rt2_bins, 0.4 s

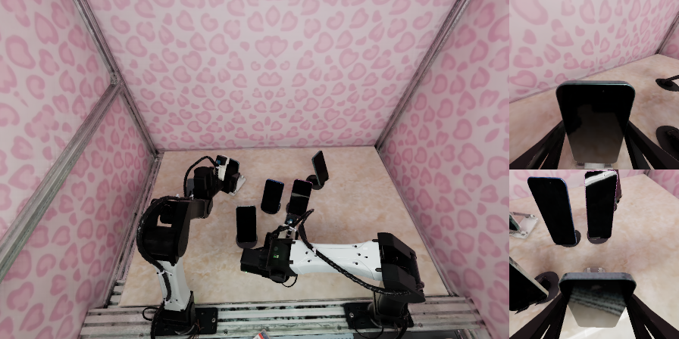R 207 -24 130, 72 -24 -65, -33 -95 -1, 72. L 508 175 121, 82 -48 -29, -50 -86 2, 71. Camera -103 89 875, 64 -2 -77, -3 -100 0

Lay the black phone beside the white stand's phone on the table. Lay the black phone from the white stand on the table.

0 118 103 138 135 169 124 84 92 150 114 136 179 147 85
